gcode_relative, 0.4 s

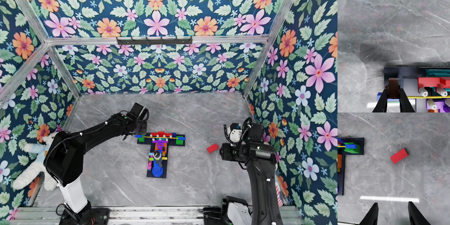R 218 -305 179, 45 18 -88, 0 -98 -20, 42. L 397 96 96, 48 -4 -87, -7 -100 1, 18. Camera -119 -67 883, 62 1 -78, 0 -100 -1

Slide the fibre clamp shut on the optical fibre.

T1 G91 G1 X0.0 Y0.0 Z0.0 A0.0 B0.0 C0.0 S42.8
T2 G91 G1 X-10.7 Y0.8 Z-7.7 A-0.8 B-9.1 C0.0 S15.0
